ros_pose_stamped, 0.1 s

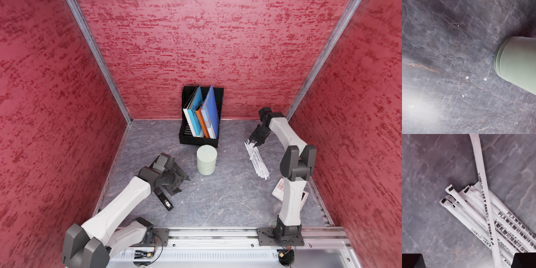R 452 -246 102, 22 6 -97, -61 -77 -19, 26. L 194 132 134, 35 -34 -87, 59 -64 49, 64. Camera -103 61 880, 63 -1 -77, 0 -100 1
right_pose: {position: {x: 0.4516, y: -0.2457, z: 0.1018}, orientation: {x: -0.936, y: 0.332, z: -0.096, w: 0.067}}
right_gripper: {position: 0.0259}
left_pose: {position: {x: 0.1945, y: 0.1324, z: 0.1339}, orientation: {x: 0.900, y: 0.356, z: 0.104, w: 0.229}}
left_gripper: {position: 0.0641}

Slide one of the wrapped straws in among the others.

right_pose: {position: {x: 0.4757, y: -0.2727, z: 0.0867}, orientation: {x: -0.950, y: 0.280, z: -0.135, w: 0.033}}
right_gripper: {position: 0.0250}
left_pose: {position: {x: 0.1523, y: 0.1757, z: 0.1319}, orientation: {x: 0.900, y: 0.407, z: 0.144, w: 0.066}}
left_gripper: {position: 0.0665}
